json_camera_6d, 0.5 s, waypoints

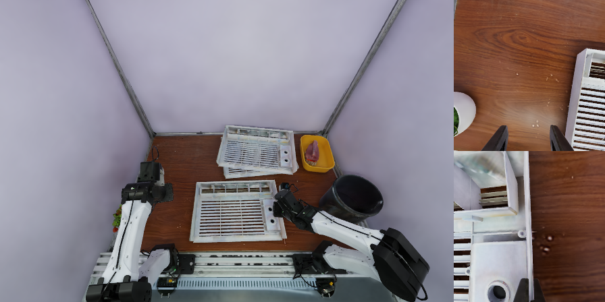R 245 261 868, -9 9 99, 99 7 8, 5. L -259 181 760, -5 26 96, 99 -14 9, 41. Camera 891, -2 -63 -78
{"right": {"position": [0.245, 0.261, 0.868], "rotation": [0.061, -0.994, 0.095, 0.994, 0.069, 0.083], "gripper": 0.005}, "left": {"position": [-0.259, 0.181, 0.760], "rotation": [-0.160, -0.956, 0.248, 0.986, -0.143, 0.086], "gripper": 0.041}}

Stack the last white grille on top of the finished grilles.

{"right": {"position": [0.229, 0.225, 0.844], "rotation": [0.145, -0.989, 0.028, 0.957, 0.148, 0.248], "gripper": 0.000}, "left": {"position": [-0.260, 0.181, 0.760], "rotation": [-0.166, -0.957, 0.237, 0.985, -0.149, 0.087], "gripper": 0.042}}
